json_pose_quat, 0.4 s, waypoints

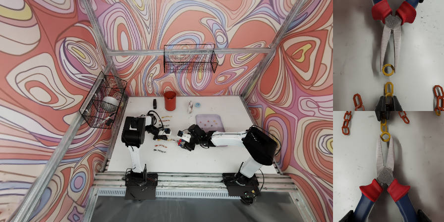R 228 22 34, 22 55 -80, 93 -36 0, 67. L 275 153 17, -18 -68 -71, -97 26 0, 8. Camera -154 115 880, 63 3 -78, 0 -100 -4
{"right": {"position": [0.228, 0.022, 0.034], "rotation": [0.176, -0.783, -0.538, -0.258], "gripper": 0.067}, "left": {"position": [0.275, 0.153, 0.017], "rotation": [0.302, 0.563, -0.734, 0.231], "gripper": 0.008}}

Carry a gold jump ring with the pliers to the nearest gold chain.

{"right": {"position": [0.227, 0.027, 0.024], "rotation": [0.176, -0.783, -0.538, -0.257], "gripper": 0.060}, "left": {"rotation": [0.301, 0.563, -0.734, 0.231], "gripper": 0.006}}
